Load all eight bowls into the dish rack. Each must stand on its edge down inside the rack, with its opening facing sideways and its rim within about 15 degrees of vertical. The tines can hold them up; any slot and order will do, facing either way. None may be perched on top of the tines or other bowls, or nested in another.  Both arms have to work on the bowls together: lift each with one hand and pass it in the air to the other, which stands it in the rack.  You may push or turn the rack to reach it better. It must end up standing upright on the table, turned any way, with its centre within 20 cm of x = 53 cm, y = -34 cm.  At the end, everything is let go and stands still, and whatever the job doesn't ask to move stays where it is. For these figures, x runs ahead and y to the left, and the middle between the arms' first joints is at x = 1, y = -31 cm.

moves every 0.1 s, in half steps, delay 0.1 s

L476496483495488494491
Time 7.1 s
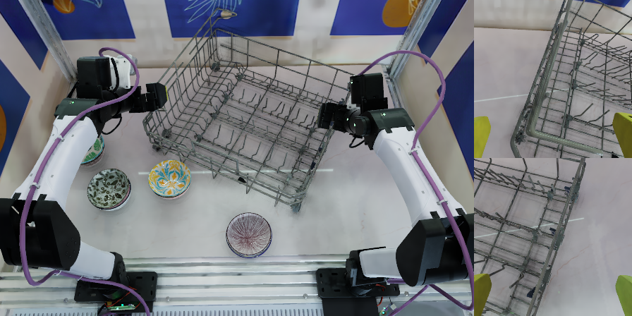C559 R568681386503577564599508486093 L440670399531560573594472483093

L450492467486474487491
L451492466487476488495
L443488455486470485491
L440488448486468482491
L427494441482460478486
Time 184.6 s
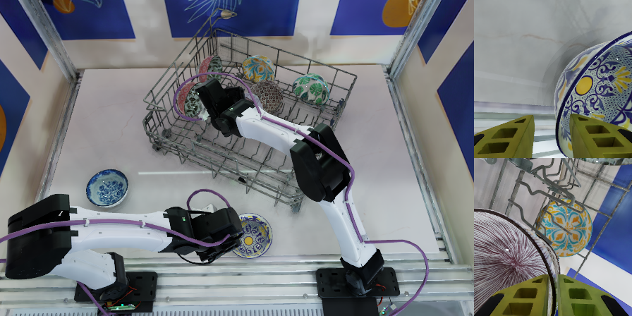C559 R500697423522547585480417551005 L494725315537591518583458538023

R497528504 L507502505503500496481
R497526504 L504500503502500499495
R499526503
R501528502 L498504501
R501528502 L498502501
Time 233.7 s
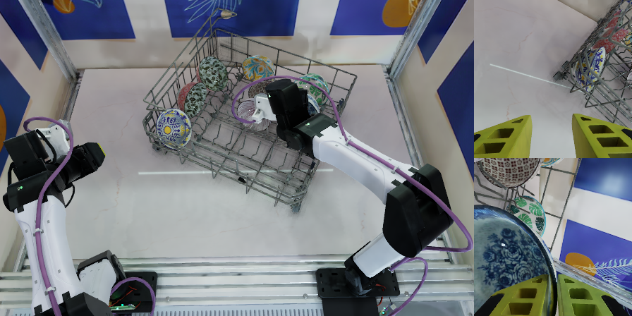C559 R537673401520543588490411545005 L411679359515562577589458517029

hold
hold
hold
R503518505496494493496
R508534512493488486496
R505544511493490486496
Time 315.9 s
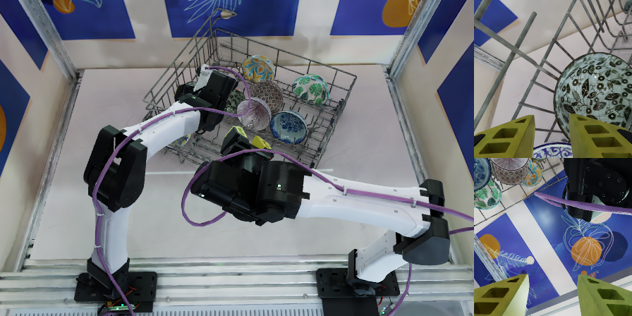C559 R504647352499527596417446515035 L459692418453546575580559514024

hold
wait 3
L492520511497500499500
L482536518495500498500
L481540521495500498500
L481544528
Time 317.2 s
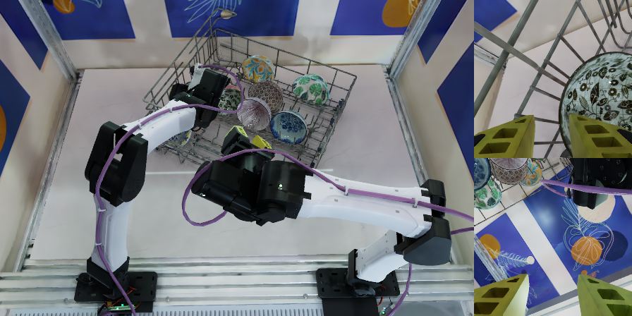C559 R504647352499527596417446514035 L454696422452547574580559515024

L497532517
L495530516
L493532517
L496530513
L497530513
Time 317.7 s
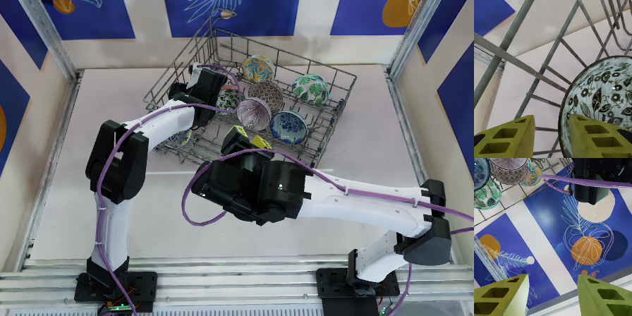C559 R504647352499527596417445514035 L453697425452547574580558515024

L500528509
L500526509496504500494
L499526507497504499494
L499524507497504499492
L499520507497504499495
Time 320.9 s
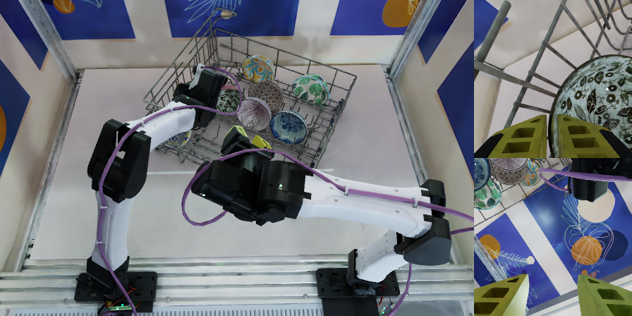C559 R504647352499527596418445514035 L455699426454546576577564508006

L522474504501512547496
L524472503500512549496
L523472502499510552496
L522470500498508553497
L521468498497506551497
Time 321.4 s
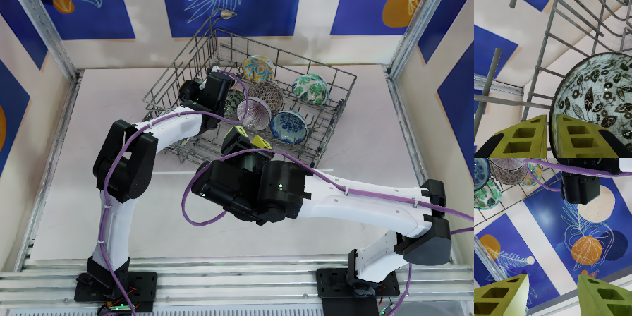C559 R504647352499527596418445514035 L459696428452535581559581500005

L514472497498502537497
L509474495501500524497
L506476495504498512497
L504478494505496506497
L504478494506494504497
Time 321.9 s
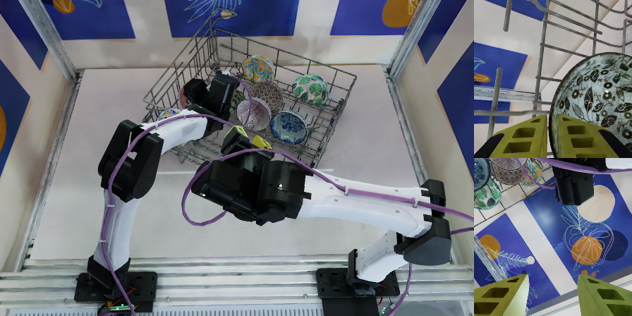C559 R504647352499527596418445514035 L461694429451529582543590494005

L504478494508494503497
L502478495508494503497
L502480499507496501497
L503484501506498499497
L501488502
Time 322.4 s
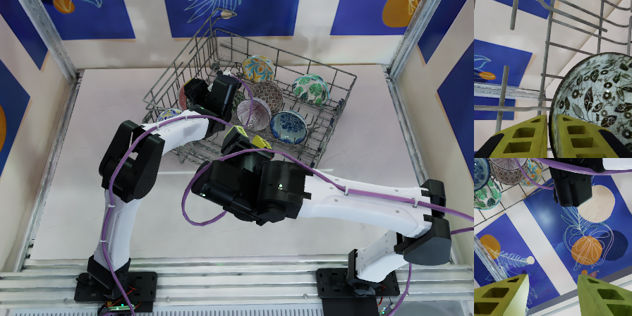C559 R504647352499527596418445514035 L461693428448527581541591496005

L501490502
L501492502
L501494502
L501494502
L501496502
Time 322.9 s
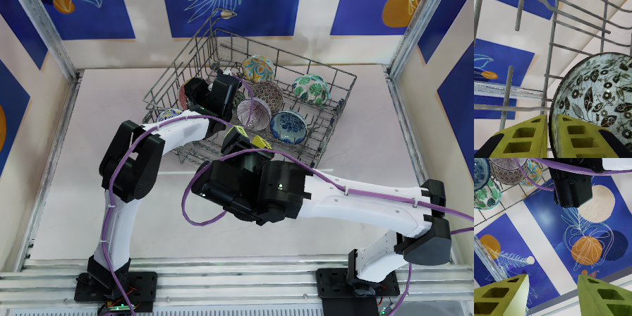C559 R504647352499527596418445514035 L461692428448526581541591498005

L503496501
L503496501
L503496501
L501496502
L501496502
L501496502
L503496501
L509488500495504503497
R501498497 L517480498491506509497
R503498496 L518468495491508509497
R503498496 L516464492492508511497
R504496495 L512454487494510510497
R504496495 L509434487499510507497
R506496495 L506406481507508496497
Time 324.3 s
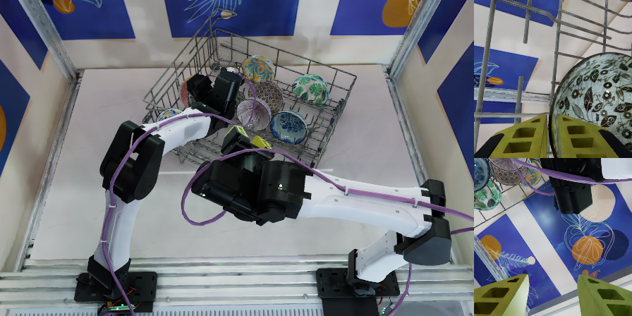C559 R504647352499527596418444515035 L463689428449525582537593495005

R506496495 L506382477513508486497
R507496492 L513378464508514480497
R507496492 L521384453500518478497
R507494492 L525394447494520476497
R508494494 L527414435487526471497
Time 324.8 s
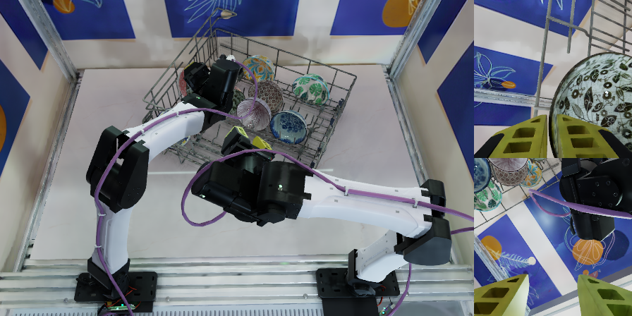C559 R504647352499527596418444515035 L465672424454524586542591497005

R508494494501498497500 L530436422479530468497
R508494494 L525464431479528472497
R509494491 L526474424476526470497
R507498492 L527478417473528464497
R507502496 L522484428476522470497
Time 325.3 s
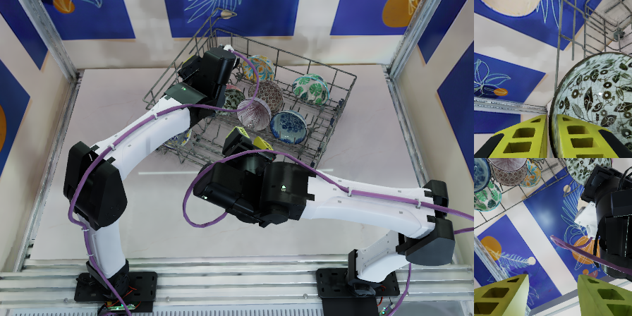C559 R505646351498527596419444514035 L469660414470536589554583485005

R505504497 L520476420476522465497
R506506499500498496500 L520472411476522461497
R505504497 L515480423477518467497
R505504497 L516476413475518463497
L517478406473518460497
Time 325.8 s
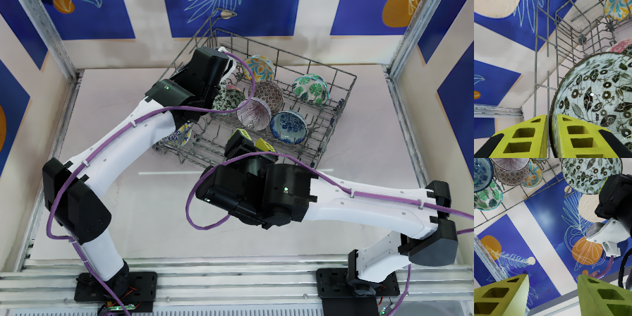C559 R506647350498527596418445514035 L472656402487550586565570469005

L516486416476516465497
R497504499 L517482406475516463497
R497504499 L517480401473516460497
R497504499 L516484409473514464497
L515482401472514463497
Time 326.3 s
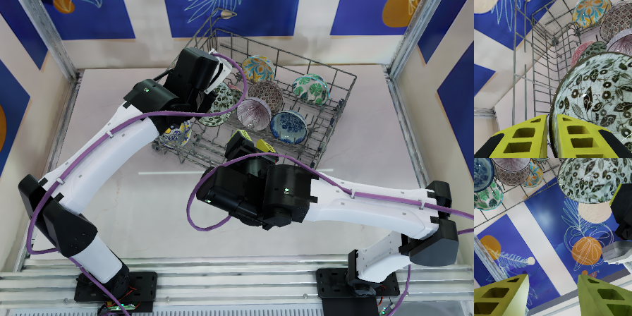C559 R506647350498527596417446514035 L474653389504560580573553457005

R498502501501498502500 L515482398472514463497
L514486396472512463497
L513488402474512466497
R495498503 L510494414477510472497
R493498504 L509502426477508476497
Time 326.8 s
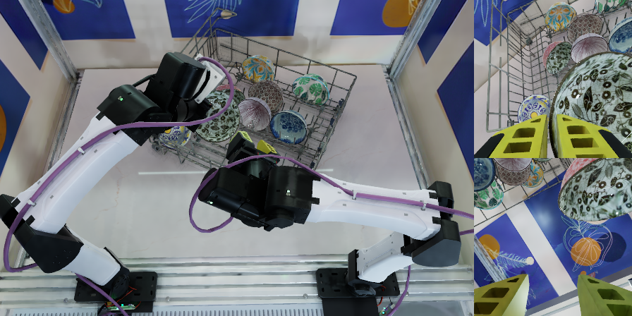C559 R506648350497527596416447513035 L476648375519566573578534448005

R495500503 L509508435478508480497
R496500502 L509510442478506484497
L507512447481506485497
L506512450482506487497
L504508451485506488497
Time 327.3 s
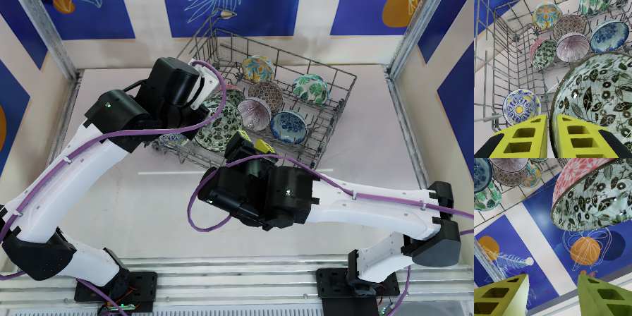C559 R505647350497527596417445512035 L477647368525568569580525446005

R498504501 L504510451485506488497
L503512453483508488497
L502516461484506490497
L502520465486506494497
L502520470487506496497
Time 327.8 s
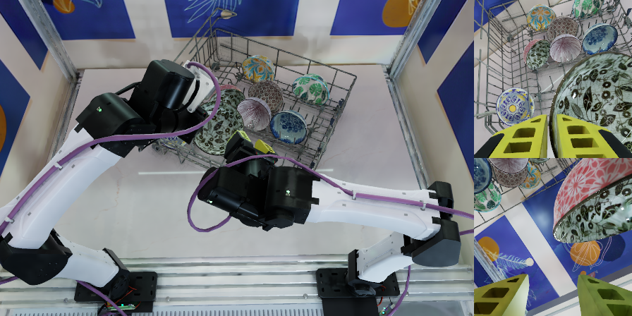C559 R505648350496527596417445512035 L477646365529568567581521444005

L503520471487506496497
L503518471487506496497
L503518471487506496497
L501516475489504496497
L501510484492502497497
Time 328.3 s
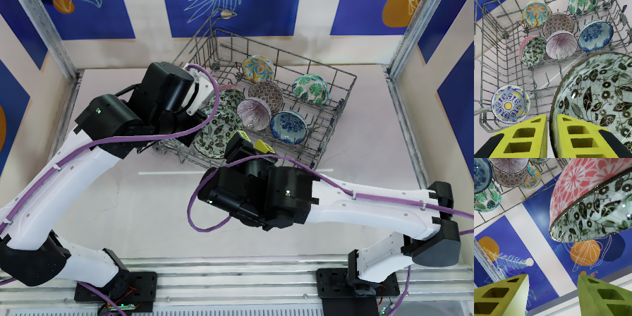C559 R505648350496527596417445512035 L477647363531570565580518443005

L500506491
hold
hold
hold
hold
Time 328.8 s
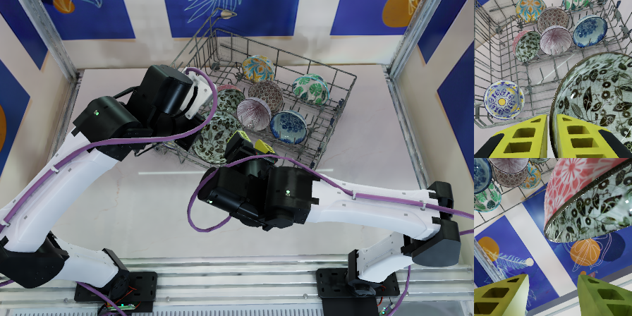C559 R505648350496527596417445512035 L478648361532571562580515442005

R494514501494492501500
R489528501487486505500
R491524500487486505500
R491510505491492509500
R491502509496496511500
R490506512499498507500
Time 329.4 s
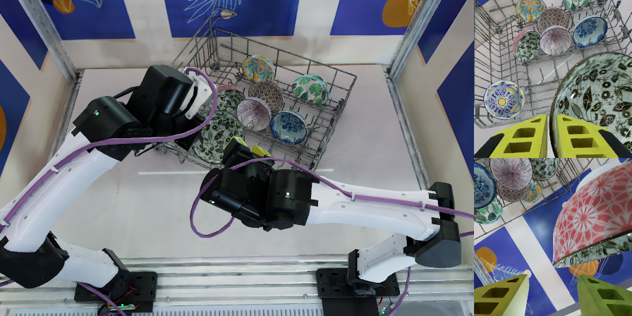C559 R503653350491533594416446511035 L478648361532571562580515442005

R494504510
R494500510501500506500
R492500511501500506500
R493506513
R494504510
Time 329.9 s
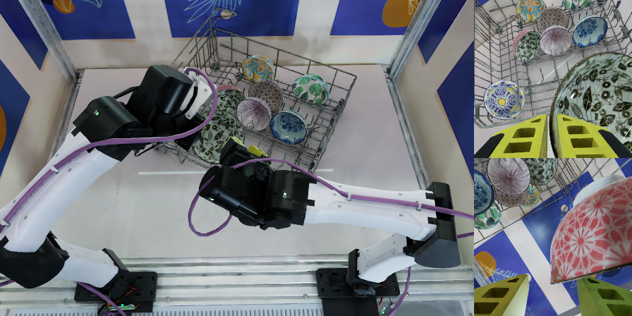C559 R502655351490533594417445510035 L478648361532571562580515442005

R493504508
R495502507
R496502506499500503491
R498502505499500503491
R498500505499502503495
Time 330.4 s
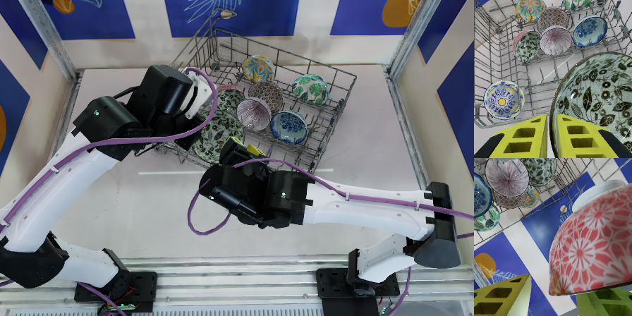C559 R501656352489532594417445510029 L478648361532571562580515442005

R497500504
R497500504
R497500504
R497500504500500500493
R496498502501500502493
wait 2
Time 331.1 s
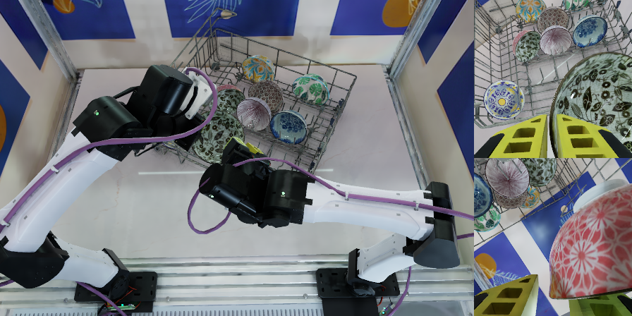C559 R501656353490532594418444510021 L478648361532571562580515442005

hold
hold
R500498500500500500494
R500500500499500498494
hold
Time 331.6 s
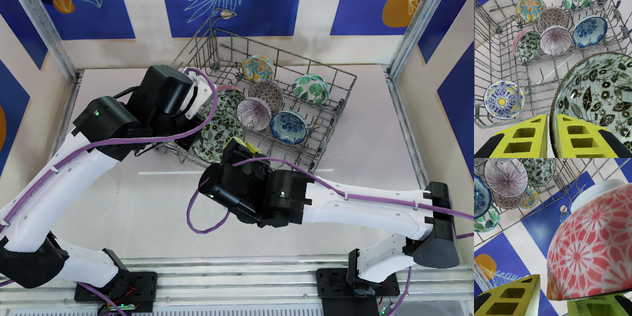C559 R501656353490532594418444510017 L478648361532571562580515442005

hold
hold
R502496499
R502496499500500500485
R502496499500500500485
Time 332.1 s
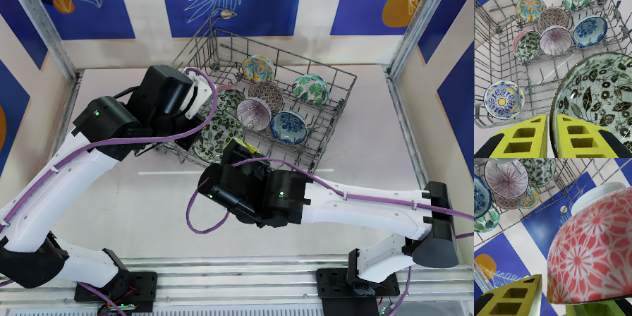C559 R501657353490532594418444510011 L477648361532571562580515442005

R502498499500500500495
R501498497500500500495
R501498497500500500495
R502498499
R500498500
hold
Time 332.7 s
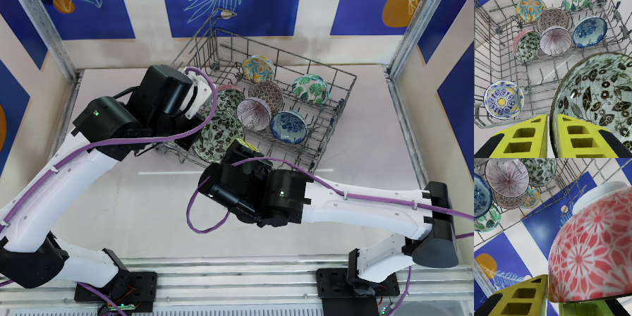C559 R501657353490533594418444511006 L478648361532571562580515442005

hold
hold
hold
L501502502500502500521
L501500502500502500521
L500502500500500500515
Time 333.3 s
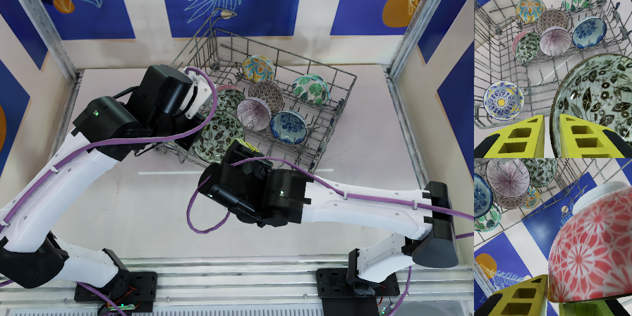C559 R501657353490533594417445511006 L478648361533571563580515442017

R501492502 L497504499
R501490502 L496506497
R501490502 L496506497
R502496504 L496484493
R503502505 L497462486
R505504506498504519495 L490444507502500508500
R506508508494506532495 L485442532504502516500
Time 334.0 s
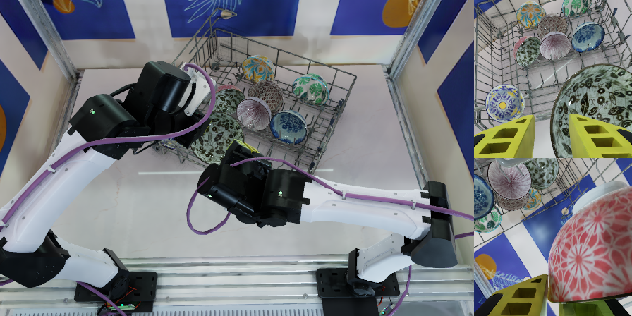C559 R500657353490534594417445511006 L478643361535569564580514441024

R509510509494506532495 L479470538499500521500
R513508507491508540495 L471504553496500531500
R514504506490510546495 L468526561494502537500
R513498504490510547495 L469528563496502536500
R514500506491510549495 L471538566494504537500
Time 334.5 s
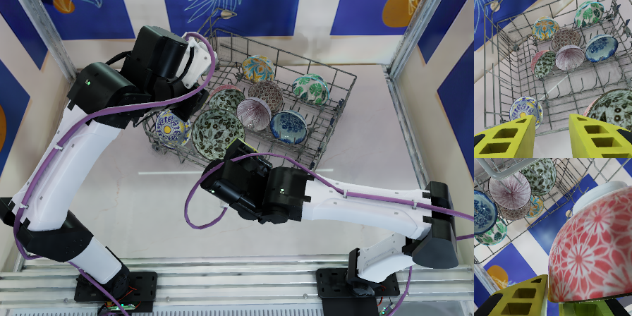C559 R501659354489537592426434517006 L477635372529568567578524442024

R513502504490510550495 L472542568494506537500
R512504505490508547495 L474540563495506534500
R509502504490510550495 L472550564491506536500
R509502504488510551495 L473556561490506537500
R509500504489510548495 L471554557490504534500
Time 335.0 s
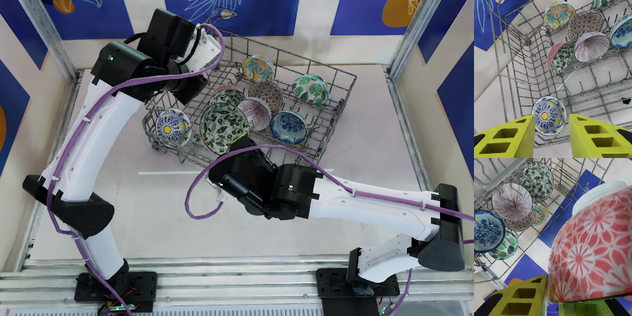C559 R503660356486539591443421525006 L474642385519573565571536439024

R509500504490510550495 L467564555489504535500
R508500503489510553495 L466570553488504538500
R508500503490510550495 L467562550489504535500
R506498504489510553495 L467570550487504536500
R506498504489510553495 L466576549485506537500
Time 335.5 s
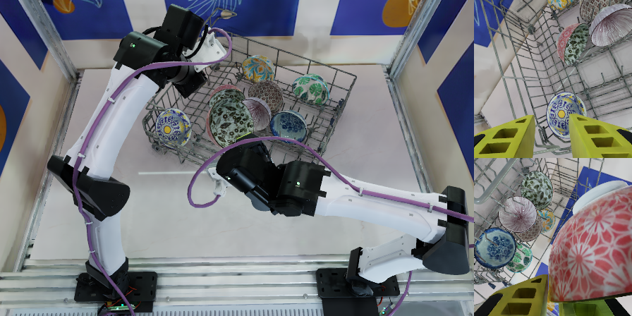C559 R504660357483542589464413534006 L471653397508579561561544434024

R505498502490508550495 L466570540484504535500
R505496502489510553495 L466574540484506535500
R504496503488510556495 L465578538481508539500
R501496502490510550495 L466568526483506533500
R502496504489510553495 L466576526481506537500
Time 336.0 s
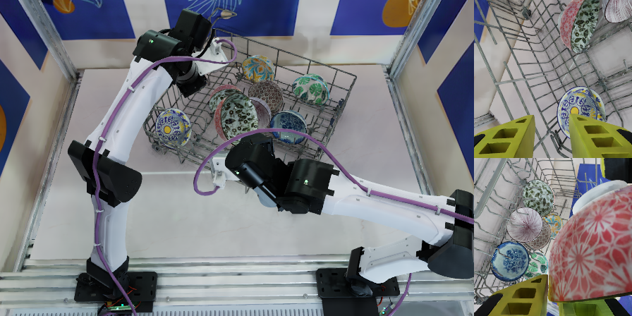C559 R505661358479544587486410542006 L468665405497583555549549428024

R501496502487512558495 L462584522478508540500
R503496501490508550495 L465568515481506534500
R503492501489510553495 L463576510479508538500
R501492502487510558495 L459576507478510540500
R500492504485512564495 L458586506476512546500
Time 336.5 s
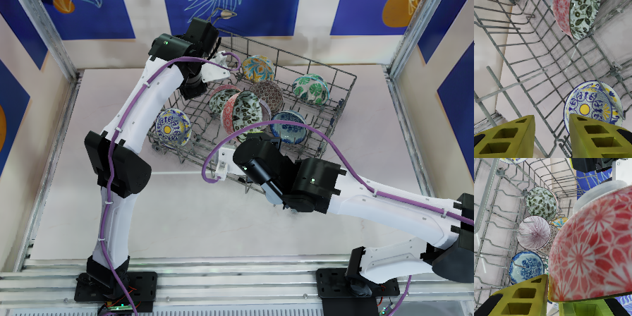C559 R506661358475545586510413549006 L466676410487586550536551422024

R500494504485512564495 L459594503473512548500
R496490502490508555495 L462580499475508540500
R496490500489508553495 L464566496479510538500
R496488500489508553495 L463556490481510537500
R497488499490508550495 L463554490481510537500
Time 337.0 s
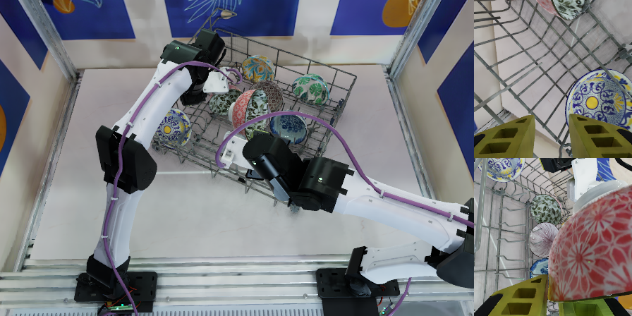C559 R508662359471546584535423554006 L462686411475586544520549415024

R497488499493504539495 L472540494486508530500
R496488500496502536495 L473534496490506525500
R496488500496502536495 L473536496490506525500
R496490500496504536495 L470534493489508526500
R497488499496504536495 L470520495494508523500
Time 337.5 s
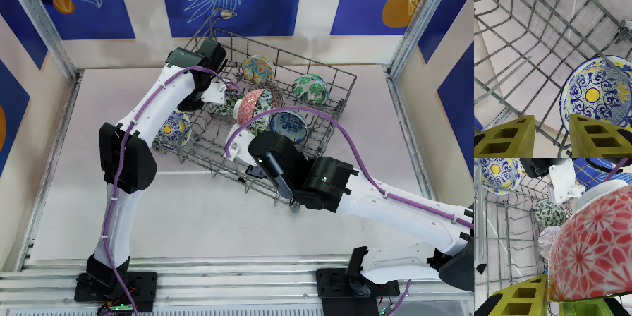C559 R508662360468546583549433556006 L459692411467585541510546412024

R496486500496504536495 L470514495494508523500
R498486501498502532495 L472506494497506520500
R497486499500500527495 L478488496500504513500
R497486499502498521495 L478484493501500511500
R495486498503498519495 L480478492500500509500
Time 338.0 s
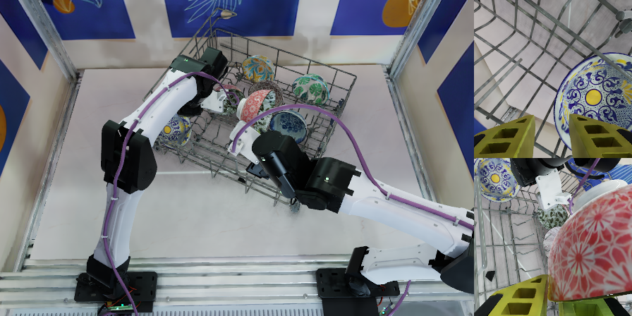C559 R508663360466545582557440556006 L458698411463584540502543410024

R495486498502498517495 L479478490500498509500
R496486500504498516495 L481478489500498509500
R496486500503498514495 L479480490500498509500
R496488502503498510495 L481480489499498507500
R496490500503498505495 L486484489
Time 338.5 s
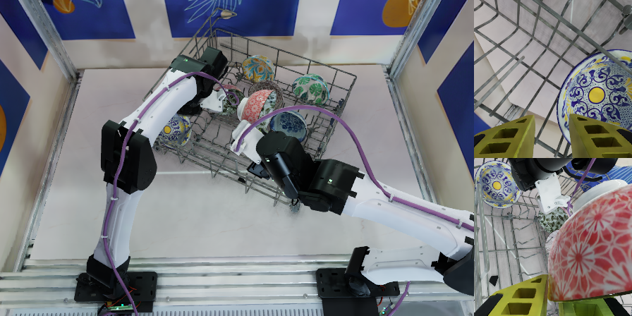C559 R508662360463543582560443556006 L457696411462583541501545411024

R496496500 L488492490
L492498493
L495502496
hold
hold
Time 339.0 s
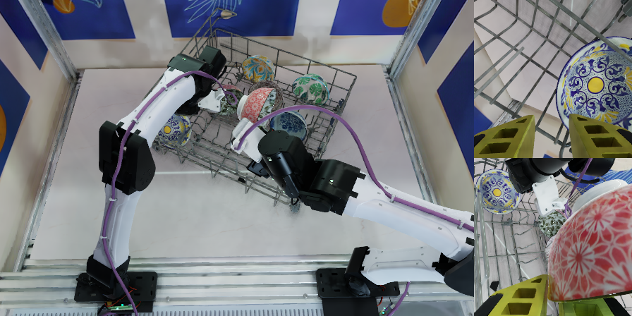C559 R508660360462541583561445556006 L455695410460582540500544410024

hold
L502500504
L504502503
L503504501
L501504502
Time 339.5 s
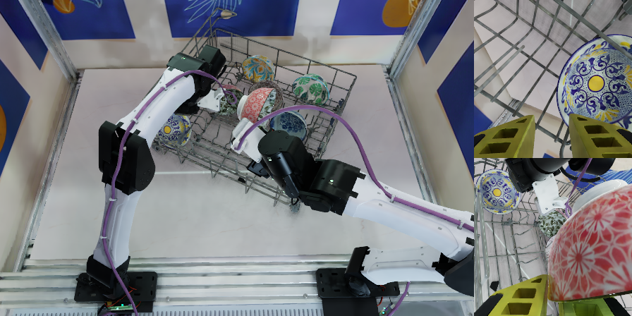C559 R508660360462541583561445556006 L455694410460582540501544410024

L503506501
L503506501
L496522502497500499500
L489540501495500498500
L482552505491498500500
L482552509492500497500
L494538514495500496500
L499544512493502495500
L503548510493502495500
